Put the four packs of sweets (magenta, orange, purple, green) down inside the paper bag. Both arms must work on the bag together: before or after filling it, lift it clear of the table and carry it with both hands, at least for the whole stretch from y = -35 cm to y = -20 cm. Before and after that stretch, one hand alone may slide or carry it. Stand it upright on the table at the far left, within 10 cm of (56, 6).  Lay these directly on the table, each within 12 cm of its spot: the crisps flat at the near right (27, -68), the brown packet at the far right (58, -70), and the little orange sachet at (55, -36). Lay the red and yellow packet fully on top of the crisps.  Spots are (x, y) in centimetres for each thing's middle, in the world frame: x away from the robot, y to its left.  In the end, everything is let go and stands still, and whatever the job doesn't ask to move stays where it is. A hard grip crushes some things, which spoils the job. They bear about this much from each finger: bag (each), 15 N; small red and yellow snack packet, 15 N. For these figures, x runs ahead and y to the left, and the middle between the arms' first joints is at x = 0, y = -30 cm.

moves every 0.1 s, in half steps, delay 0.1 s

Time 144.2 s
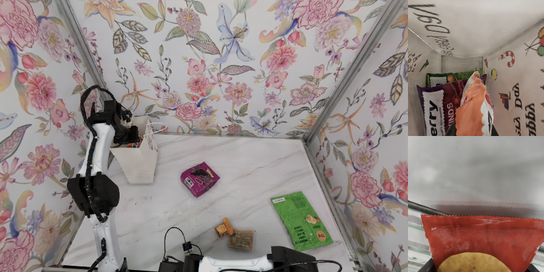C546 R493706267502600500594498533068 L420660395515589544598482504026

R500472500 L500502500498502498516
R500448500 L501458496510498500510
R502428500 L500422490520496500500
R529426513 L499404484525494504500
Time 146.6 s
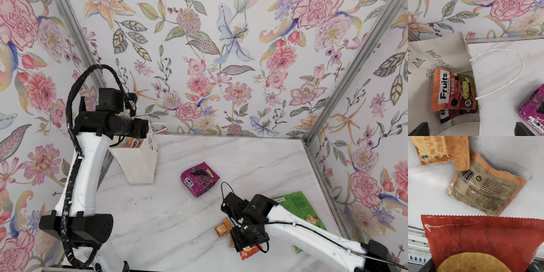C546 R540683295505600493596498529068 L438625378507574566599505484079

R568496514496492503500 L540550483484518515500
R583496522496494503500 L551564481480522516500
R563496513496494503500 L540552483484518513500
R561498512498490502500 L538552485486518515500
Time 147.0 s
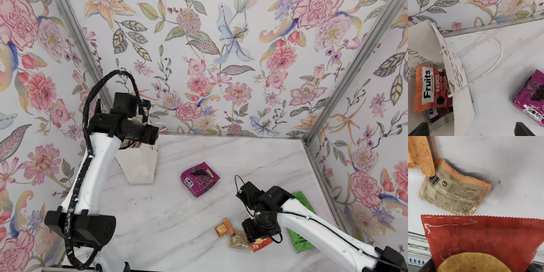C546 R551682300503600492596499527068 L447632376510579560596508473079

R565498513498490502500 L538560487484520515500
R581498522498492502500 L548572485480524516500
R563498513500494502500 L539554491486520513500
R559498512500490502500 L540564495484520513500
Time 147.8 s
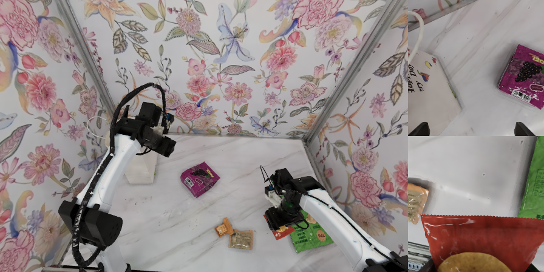C546 R573682308502600492596500526068 L462646372515588546587510452079

R555498533505490503500 L544580498481524509500
R569498543507494505500 L554590496480528512500
R553498533507494505500 L544580496482522511500
R551500534509492505500 L546582494482524511500
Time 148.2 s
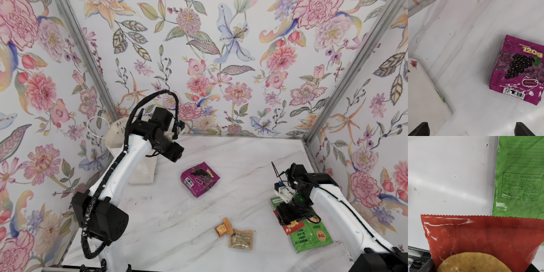C546 R583682313501600492596501526068 L469655371517591538581509442079

R555502537509492505500 L543584492481526509500
R569506545511494504500 L551592491480528512500
R551504536511494504500 L539582491481524509500
R547510536511492502500 L543586488479524510500
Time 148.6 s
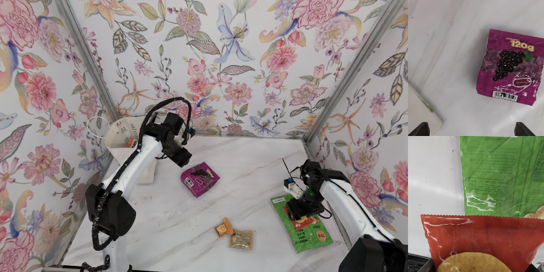C546 R594683317501600493596501526068 L477664371518594530574507433079

R549516536511494502500 L543584488481526509500
R562522542511496502500 L550592487479530510500
R551518534511498502500 L539576489483524509500
R525522526510496500500 L539568489485522509500
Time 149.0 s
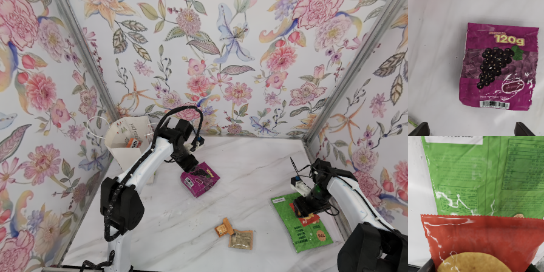C546 R603687321500600494596501527068 L484675369518597519565503424079

R503524518510494500500 L533554490489520506500
R496532513508496501500 L533550492491518506500
R492538503 L528554489489516506500
R492534501 L525552490489514506500
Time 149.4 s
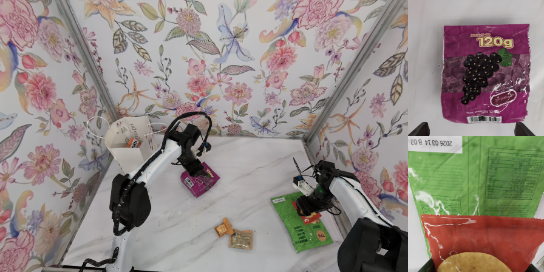C546 R604690322501600497596500528068 L489680368518597515559502420079

R492526501 L515540493493510505500
R492524503 L508530497494508503500
R492526501 L502522498494506503500
R492528499 L499522496494504503500
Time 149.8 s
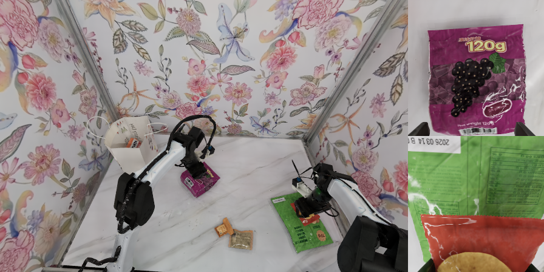C546 R604693323502600498596499528068 L491682367518597514557501418079

R491530497 L499522496495504505500
R491522497 L499522496495504505500
R491522497 L497522496495504505500
R491522497 L497516496495502505500
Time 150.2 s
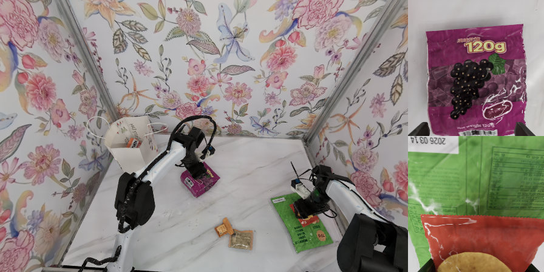C546 R604695323502600498596499528068 L491684367517598512556500417079

R491520497 L497506496
R491516495 L497498496
R491512497 L497498496
R491510495 L497498496
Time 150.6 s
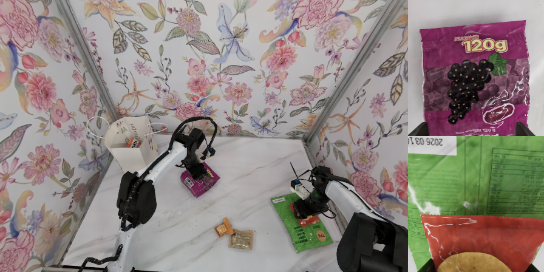C546 R604696323502600498596499528068 L491685367517598511555500417079

R491510495
R491510494
R491508495
R492504499
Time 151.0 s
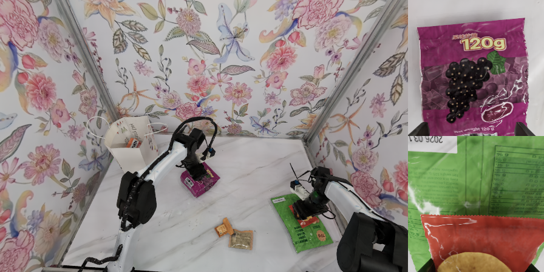C546 R604698322501600497596499529068 L491685367516598510555499417079

R494500503
R494498503
R496498501
hold
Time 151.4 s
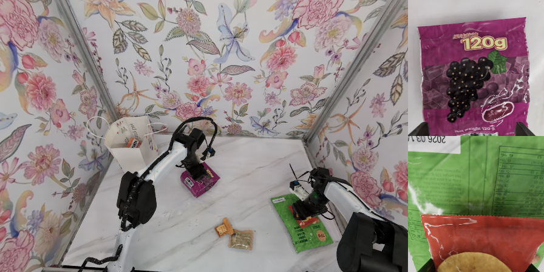C546 R604698323501600498596500529068 L491685367516598510555500417079

hold
hold
hold
R500498498500500500522 L521514517500496498500
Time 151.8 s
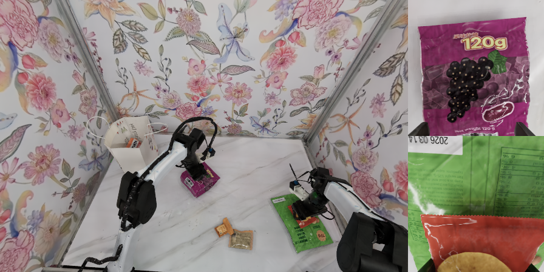C546 R603698323500600498596500529068 L490685367516598510555500417079

R500498500500500500522 L540530531502492498500
R500498500500500500514 L540534531500492498500
R500476500 L542556529496488501500
R500454502 L540562531496486503500
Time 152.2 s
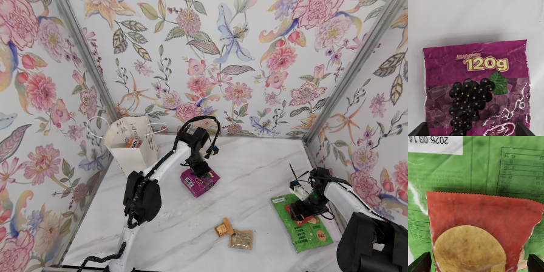C546 R603698323500600498596501529089 L496688371517598512557500418079

R500424502 L532560529498486502500
R503400506 L519560517496490503500
R502416502 L507548507496492501500
R487428494499488504495 L504548509498494500500
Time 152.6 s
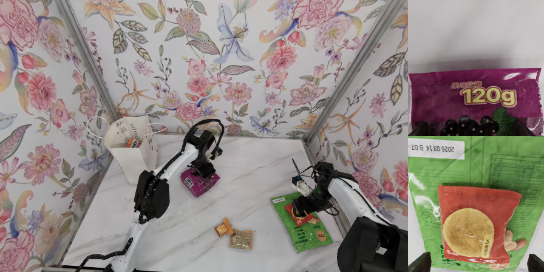C546 R604687325501600501596499529089 L501695374516598512560500420079

R474440488495478509495 L503558508
R458444493498464513495 L501556504496496501495
R449446497502456514495 L498548502496496503495
R438458497503450516495 L501534504498496500495
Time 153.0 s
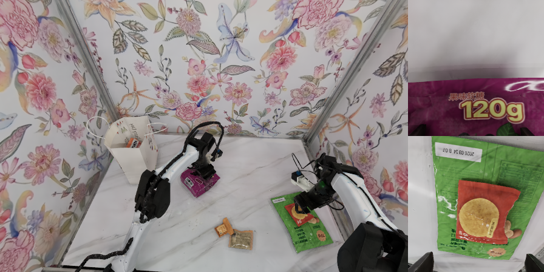C546 R599680324496600500591503542082 L501698375516598512560500420076

R435464497503448518495 L498528502498496500495
R431474500505448517495 L498528500496496501495
R427478503505448519495 L498524498496498503495
R425486501507450519495 L498522498496498503495
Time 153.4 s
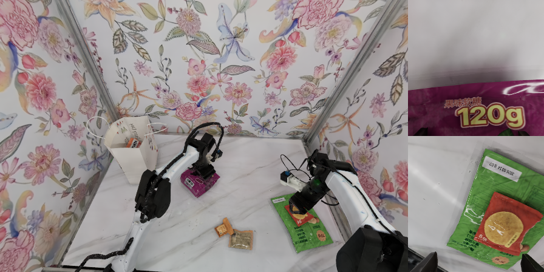C546 R588677324488599498576510565076 L501700375516598513561500421070

R423490501508450521495 L498518498498498502495
R421494502508450521495 L498512498498498500495
R419502500506450521495 L498506498498500500495
R418508498506450521500 L498502498498500500495
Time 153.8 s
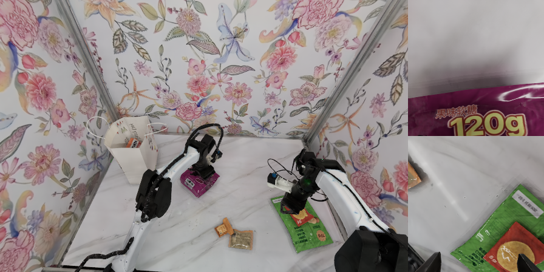C546 R576677325480598497555513582069 L501702375516598513562500421063

R418514498504450522500 L497502496498500500495
R418520498504450522500 L499502496498502500495
R419524500504450522500 L499502496498502500495
R418530498502450520500 L499502496498502500495
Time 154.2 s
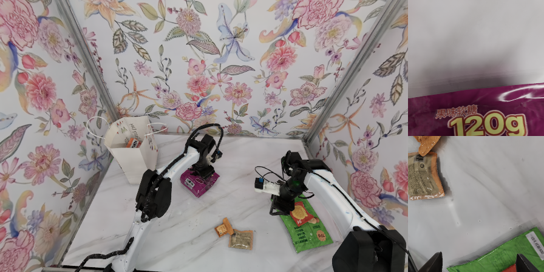C546 R563678324472596494530514594068 L501702375516598513562500421059

R416530499503450520500 L499502496498502500495
R418530498504450522500
R420528498504450522500
R422528498504452522500 L500502498498500500508
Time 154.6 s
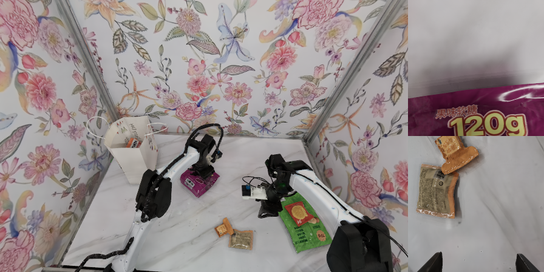C546 R551682323467594488502513599068 L501702375516598513562500421057

R424530495504450522500
R428528493504452522500
R436526493503454520500
R451520497501466516500
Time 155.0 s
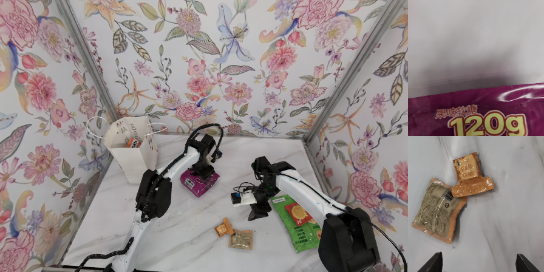C546 R540686321463591482476510597068 L501702375516598512562500421057

R459514497503470516500
R464510500502472514500
R465508500502474514500
R468508502502476512500
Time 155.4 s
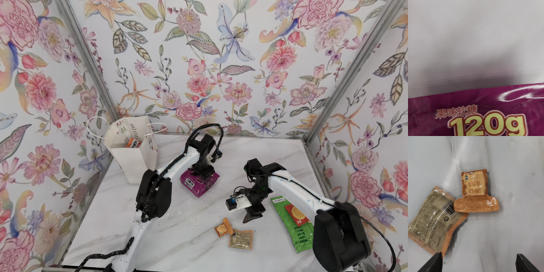C546 R535689320461589477461507592068 L501702375516598512562500421057

R476504504502484510500
R477502506502486510500
R477502506502486510500
R474504505500484510500
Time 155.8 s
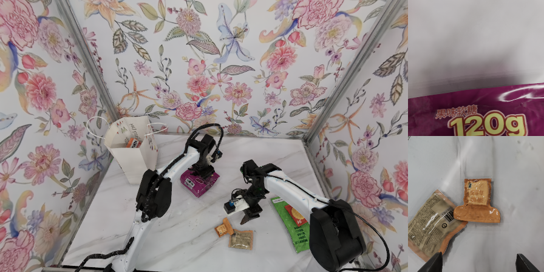C546 R532689319460588475453504588068 L501702375516598512562500421057

R474504503500482510500
R480502503499488508500
R487500504499492506500
R491500506
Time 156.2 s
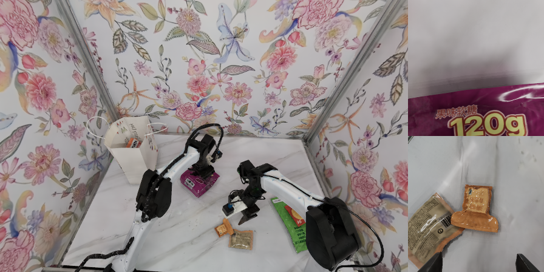C546 R530690319460587473447501585068 L501702375516598512562500421057

R491500506
R493500505
R493500505
R494500503
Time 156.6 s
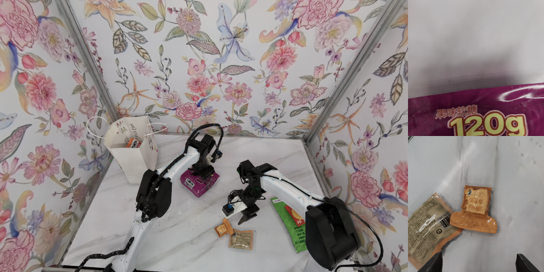C546 R529690319459587473446500584068 L501702375516598512562500421057

hold
hold
hold
hold
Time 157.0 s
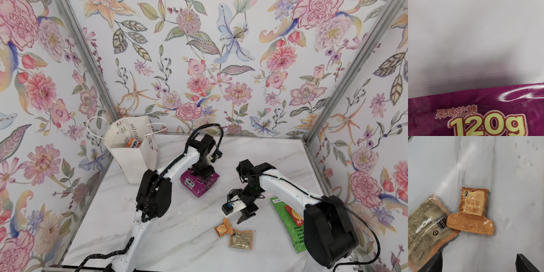C546 R529690320458587473446500584068 L501702375516598512562500421057

hold
R480514481493508507500 L500486498
R461528464489514518500 L500472498
R463530464489514516500 L500472500
R455530465489516520500 L500448502
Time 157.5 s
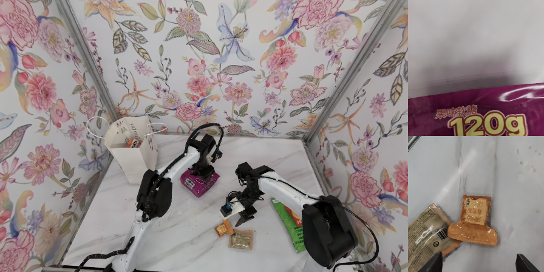C546 R526695314454583468448505585068 L502702375516598510562498421057

R445524475495520527500 L499422504
R454528480498518523500 L489394508512498498500
R463522488501512518500 L479376508515496495500
R471512507507510515500 L468372504515494495500
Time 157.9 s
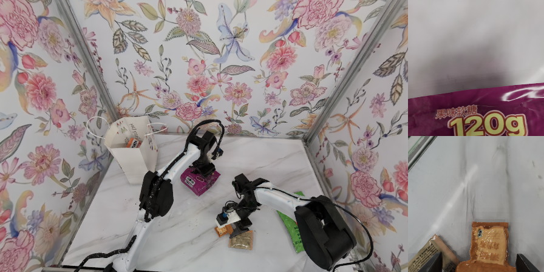C546 R520701309446577466453506588068 L502697374515598508562497421057

R479506510508508511500 L471376509517492495500
R486514502505506507500 L467356518527490491500
R487522498503504504500 L463342519530488488500
R491518497 L468358516529490491500
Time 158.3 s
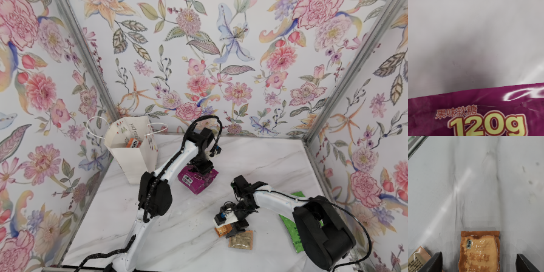C546 R518702311442576470455502589068 L499689374515598508563497422057

R493524495 L462354515531488490500
R495522495 L470378515527488491500
R497520494500502500495 L464368516531484490500
R499514494500502500495 L456356516533482490500
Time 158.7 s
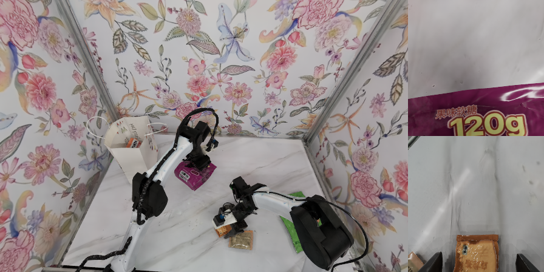C546 R517704311442576470455501589066 L496680374518598513565498424057

R499510496500502500495 L450338517538480487500
R501510494498502500495 L456356516535482490500
R501508494498502500495 L464380515531486492500
R501508494498502500495 L464386513531484492500
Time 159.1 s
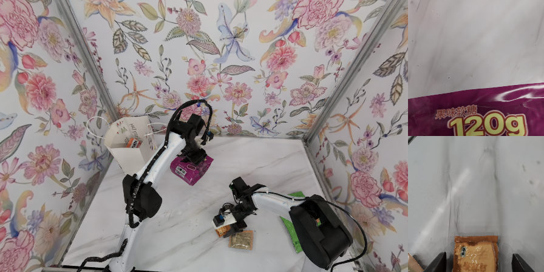C546 R517705311442576471456501590059 L492668375521595521569501428057

R499504496500502500495 L456376514535480492500
R500502498500500500495 L444350516541476489500
R498498500500500500495 L451358519541480489500
R500498502500500500495 L463376519537484491500
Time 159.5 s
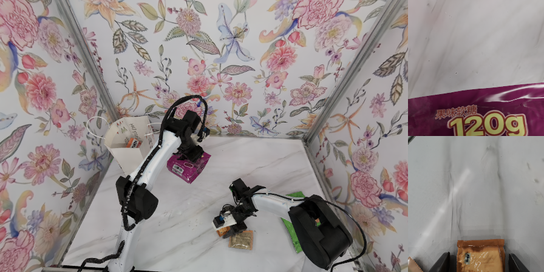C546 R517706310442576470456501590052 L487660375521594527574503432057

R500498502500500500495 L461380519537482491500
R500498502500500500495 L453370521541478489500
R500498502500500500495 L439350521547474488500
R500498502500500500495 L446354518545478488500
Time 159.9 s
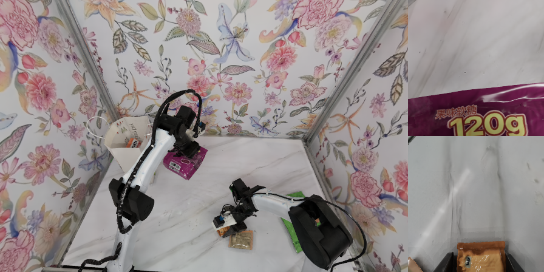C546 R517706310442576470456501590045 L484655377521592533577505437057

R500498502500500500495 L458372514541482491500
R500498502500500500495 L454382516539480491500
R500498502500500500495 L439378523541476491500
R500498502500500500495 L420362528545472488500
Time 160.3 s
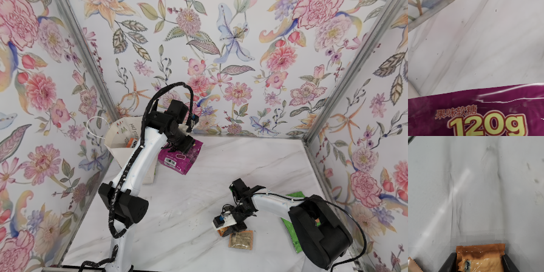C546 R517706310442576470456501590039 L479647378521589540581507442057

R500498502500500500495 L431366522543476490500
R500498502500500500495 L450376515541480491500
R500498502500500500495 L450374513543480490500
L432370516545476490500
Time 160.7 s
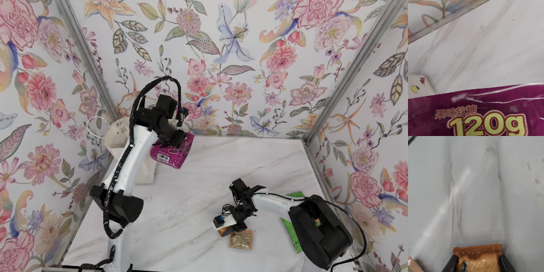C546 R517705310442576470456502590036 L472641381519586547586509449057

R498500502502500502508 L414362521549472489500
L424374520543474490500
L448388513539480493500
L448392515539480491500
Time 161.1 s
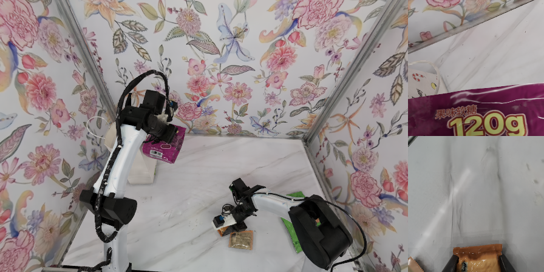C546 R517705310442576470456502590036 L462635383516582555590510458057

L431388520543476488500
L410376528547470488500
L422380520545474488500
L450386513543482490500
